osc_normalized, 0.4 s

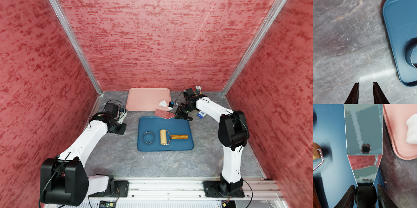R 428 -92 81, 13 45 -88, 97 -25 2, 31. L 296 271 118, 31 -9 -95, -27 -96 0, 20. Camera -52 59 797, 63 -1 -77, 0 -100 1

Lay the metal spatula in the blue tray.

[-0.054, 0.138, -0.139, 0.006, 0.006, 0.228, 1.00, 0.000, 0.000, 0.000, 0.000, 0.000, 0.000, 0.56]
